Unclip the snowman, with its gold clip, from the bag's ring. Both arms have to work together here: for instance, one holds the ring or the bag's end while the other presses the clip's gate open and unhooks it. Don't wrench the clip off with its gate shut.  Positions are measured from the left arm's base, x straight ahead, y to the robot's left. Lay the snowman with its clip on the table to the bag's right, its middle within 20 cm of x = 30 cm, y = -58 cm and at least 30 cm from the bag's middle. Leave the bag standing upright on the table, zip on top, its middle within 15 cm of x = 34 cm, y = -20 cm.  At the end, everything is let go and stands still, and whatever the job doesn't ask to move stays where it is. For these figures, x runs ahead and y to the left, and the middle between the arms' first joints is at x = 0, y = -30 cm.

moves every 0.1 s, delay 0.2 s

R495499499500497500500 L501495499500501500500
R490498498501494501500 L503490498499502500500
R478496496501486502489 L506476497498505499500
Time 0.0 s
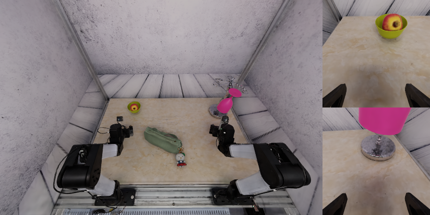C549 R602680363529544585596492472086 L431683363489551586599504510086

R467493494503480503489 L509463496498507499500
R463488494504478503485 L512453497497510499500
R462486495505477503491 L513454494495511499500
R464486495505479502495 L513463491492511498500
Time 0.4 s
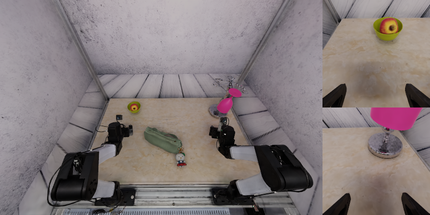C549 R597681361519546587598493482074 L433675362493551586600503507086

R463488492505478502491 L515470486490512499500
R461488490505477503491 L517472483489514499500
R466488491505480503495 L517476484490513499500
R463486489506478503491 L522477481491516500500
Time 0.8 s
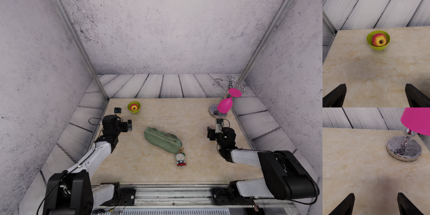C549 R587679359500545589600497501061 L437660361502553585600501497086

R458487485506475503491 L527480477491519500500
R454488479506472504487 L535485472492523501500
R452488477507471504491 L541488470494526501500
R453488474507470504487 L545493468495528501500
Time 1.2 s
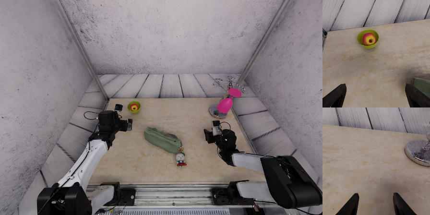C549 R577678355481543588598500521048 L442653357513559580599500483086

R453488472507470504491 L546495468495529502500
R466488480507478503495 L533494478497521501500
R466489477507477504492 L533492478498521501500
R465491474507476504492 L535491476499522501500
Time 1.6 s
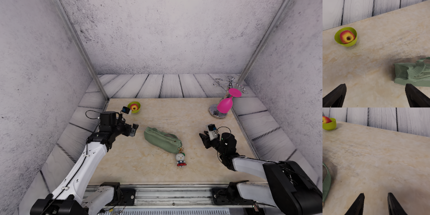C549 R565678348457540581589503546033 L454652349531564570591500460086

R471492478506480503500 L529490481500518500500
R470491475507479504494 L531489479500520500500
R470491471507477504495 L533489477499521500500
R474492475507481504500 L527490480500518500500
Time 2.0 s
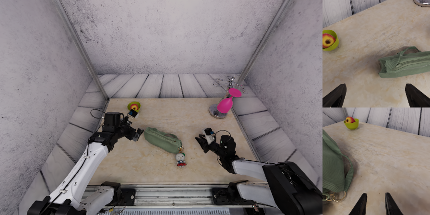C549 R557678341441537572579505562025 L463652343543567561583499444086

R473493472506479504500 L531491477500520500500
R473494469507478504500 L532493474499521501500
R477496472506480503500 L528492477500518501500
R477499468505479503500 L531492474500519500500
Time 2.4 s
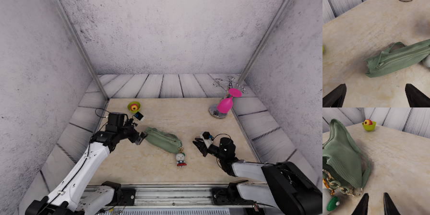C549 R550677334428533562567505574021 L471652338551568552572499430086

R477498467506478504500 L532494473500519500500
R479498470505481504500 L529494475500518500500
R483497474505484503500 L531493473500519500500
R486494479506486503500 L532493473500520500500
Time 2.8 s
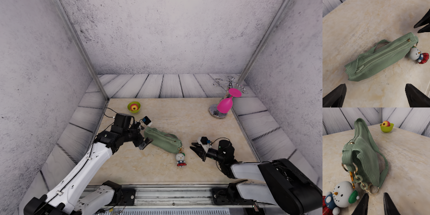C549 R544679325418530548552506585021 L481652330559570541557499418086

R489494483505489503500 L528494476500517500500
R492496487504492502500 L530497474499518500500
R495496491503494502500 L531499472499519501500
R496496494502496501500 L527498476499516500500
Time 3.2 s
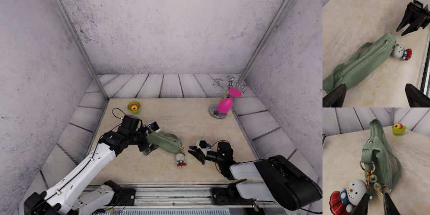C549 R540679320412527540542505590021 L490652323564571529542500409086

R497497494502496501500 L527502475499516500500
R498498495502497501500 L526507474499515500500
R497498495502497501500 L522507479499512500500
R498498496 L520512480499510500500
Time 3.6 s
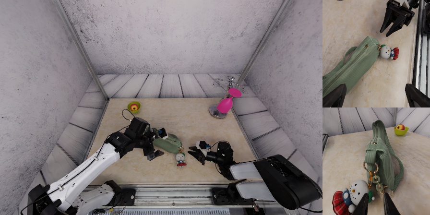C549 R540678320411526538541504591021 L499653315566573518526500404086

R498499497 L516516483500507500500
L515519483500506500500
L512514488500504500500
L509510494500502500500
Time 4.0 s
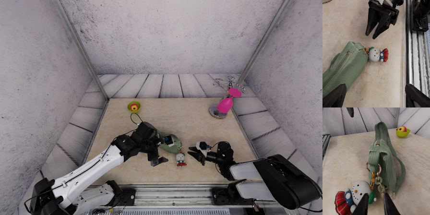C549 R539678319410525537539503592021 L505657308568573509515499401086

L508509496
L508510494500501500500
L506511494
L506509496500501500500
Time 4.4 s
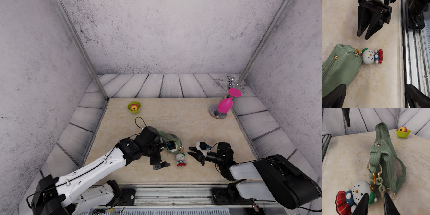C549 R539677318410525536538502592021 L508660305568573507511500401086

L504507498
L505506497
L505507496499501500500
L505508496
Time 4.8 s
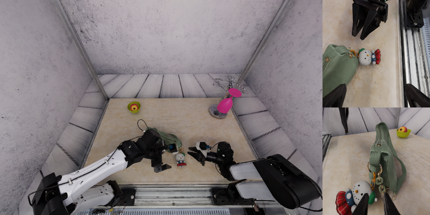C549 R539678318410525536538502592021 L509663303568573506509500400086

L503506498
L502504499
L501502499
L501502499
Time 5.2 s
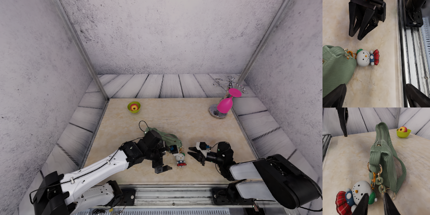C549 R539678318410525536538502592021 L510664302568573505508500400086

L501503499
L500503499
L500502499
hold
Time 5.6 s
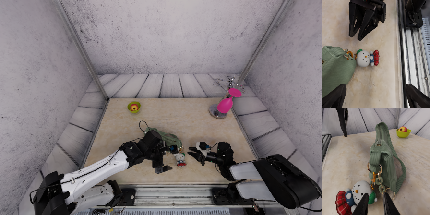C549 R539678318410525536538502592021 L511664302568573505508499400086

hold
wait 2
R497503501
R494505502499500499500
R488509504
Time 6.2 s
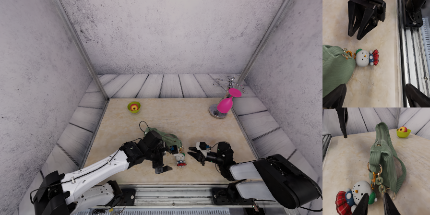C549 R539678318410525536538503593021 L510665302568573505508499400086

R485507508501500499500
R485504511
R486497516505502501500
R488493517506503502500
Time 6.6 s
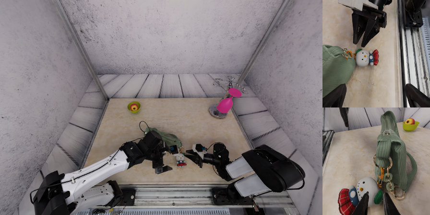C549 R535684316410530531535507594021 L510665302568573505508499400086

R489493515505503502500
R491494514504503502500
R491494513503503502500
R492495513503503502500
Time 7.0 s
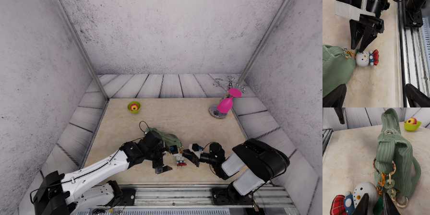C549 R531685318410529532534505594021 L510665302568573505508499400086

R491495513503502502500
R494495512503502502500
R496494510502502502500
R498493508502502502500
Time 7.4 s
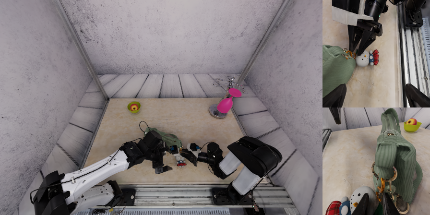C549 R529685319410529532535504594021 L510665302568573505508499400086

R498494507502502501500
R498494507
R498494507
R498494507502502502492
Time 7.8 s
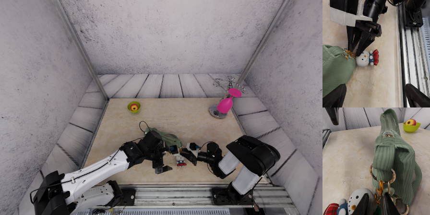C549 R529685320410529533535504594021 L510665302568573505508499400086

R499495505501501501492
R499497502
hold
hold
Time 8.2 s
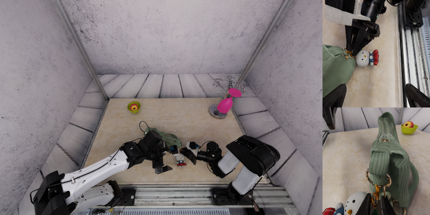C549 R528684321410527534537503593013 L510665302568573505508499400086

hold
R500500500500500500487
R500500499500500500487
hold
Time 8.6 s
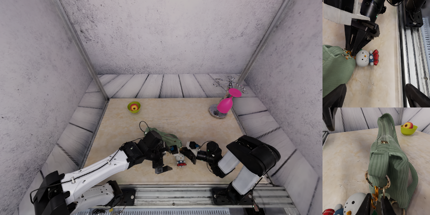C549 R528684321410527535537503593009 L510665302568573505508499400086

hold
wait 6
R501500499497501501498 L501502501
R501499498493502502498 L502503501
R501497497487504505498 L504507502
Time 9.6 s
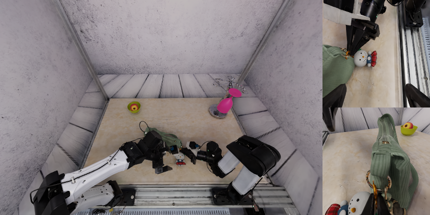C549 R528684321410527535537503593003 L510665302568573505508499400086

R501496496483506507498 L505510503
R501497494479508508498 L506513503501500500500
R500499494476508508498 L506516503
R500499495475509508498 L507516503501499501500
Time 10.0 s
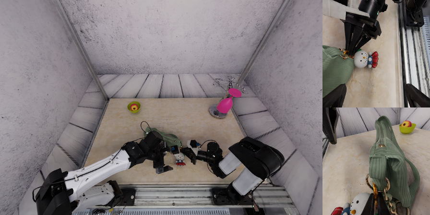C549 R528682321410526535540514591003 L512667303567574504508499400086

R501500496475509508498 L508515504
R501502495474510508498 L508515505
R501503495474510508498 L507515505
R500502495474510509498 L507515505500499500500
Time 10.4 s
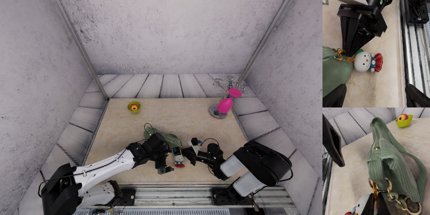C549 R528680319411526537544536582003 L514672303566575504507499400086

R501501496475510509498 L508515504
R501500497475510509498 L508515504
R501499497475510509498 L508515504
R500499497475509509498 L507514504501499500500
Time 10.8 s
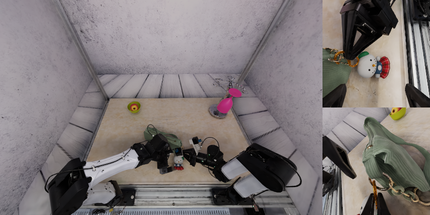C549 R527680318411527538546558567003 L516676304565576504507499400086

R500501497476509508498 L507512504
R501503498481507505498 L505508503
R501502497481507505498 L505507503
R501501497480508506498 L505507503
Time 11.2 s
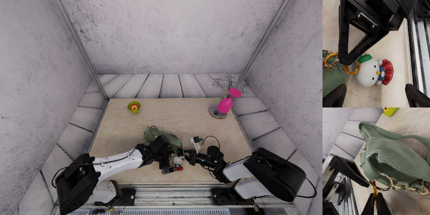C549 R527679317412527539544576548003 L518681305564576504507499400086

R500501498484506504498 L503507502
R500503498487505503498 L503507502
R500505498489504502498 L504506502
R499504498493503502498 L504506502
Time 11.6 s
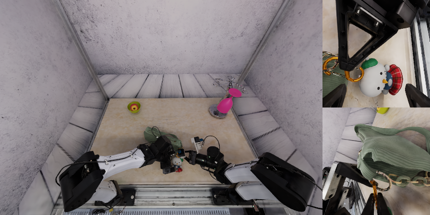C549 R527678316413528539542585533003 L519682306565576504507500400086

R500502499496503501498 L503505502
L502503502
L501501501
hold
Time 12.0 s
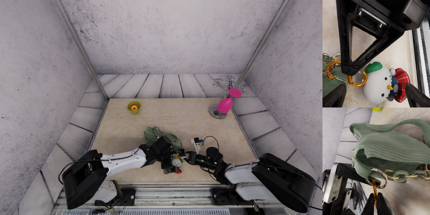C549 R526679315413530539541588525003 L520684306564576504507499400086

hold
hold
hold
hold
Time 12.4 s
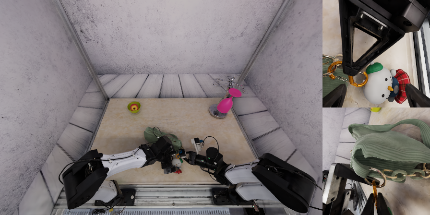C549 R527680315414531540542588524003 L521683306565576505508500400086

L499502499
hold
hold
hold
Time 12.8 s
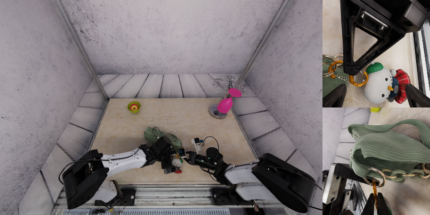C549 R527680315414531540542588523003 L521684306565576505508500400086

L501500499
R500499500 L502500499
R501499499 L504499498
L505498498
L506497499
L506496500
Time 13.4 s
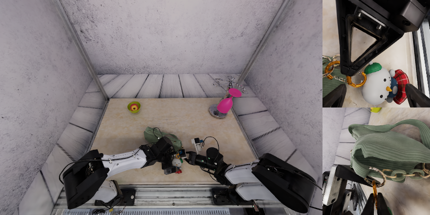C549 R527680315414530541542588524003 L521684305565576505508499400086

L506496502
L507495502
L508494503
L509493503
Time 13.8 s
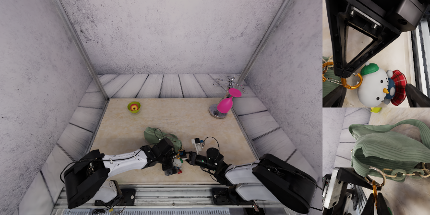C549 R527680315414530541542588524003 L522685304564577504508499400086

L508492504
L508491505
L507490505
L507490505
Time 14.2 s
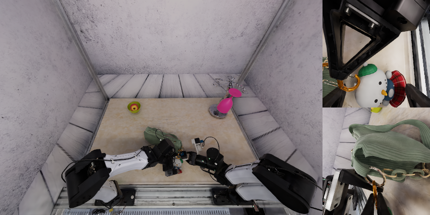C549 R527680315414530541542588524003 L522685303563577504508498400086

L507491505
L506492504
L506492503
L505493502
